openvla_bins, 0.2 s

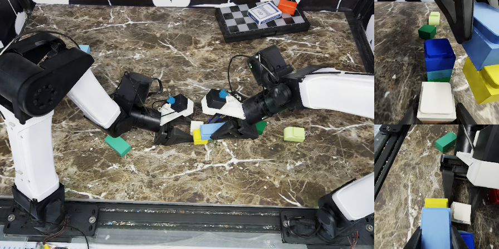R 64 13 693, -75 41 51, -11 -85 52, 31. L 11 16 775, 92 25 31, -5 85 -52, 45. Camera 689, 0 -52 -86

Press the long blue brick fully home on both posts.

128 128 128 128 128 128 0 128 128 128 128 128 128 0
